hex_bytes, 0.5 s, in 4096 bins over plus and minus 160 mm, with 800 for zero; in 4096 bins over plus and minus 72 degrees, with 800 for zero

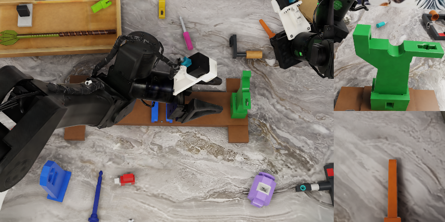R 262 820 488, -30 76 58, 89 1 46, 11. L 114 762 331, 96 27 -3, -1 -5 -100, 52. Camera 834, 2 93 36, 100 -3 0

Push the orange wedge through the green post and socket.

8777655588898426EDFFF90D8676F58C66B1A3F701
